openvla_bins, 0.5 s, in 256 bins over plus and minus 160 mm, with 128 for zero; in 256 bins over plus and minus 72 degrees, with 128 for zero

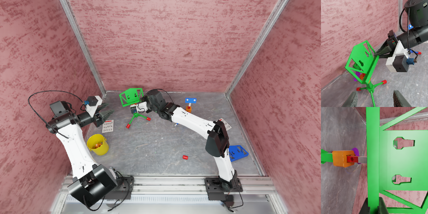R -115 -44 796, -62 -29 73, -15 -87 -46, 11. L -254 6 631, 67 -40 62, 68 68 -29, 46. Camera 863, 3 -63 -78

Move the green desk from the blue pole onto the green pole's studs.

122 125 134 128 128 128 0 128 128 128 128 128 128 129
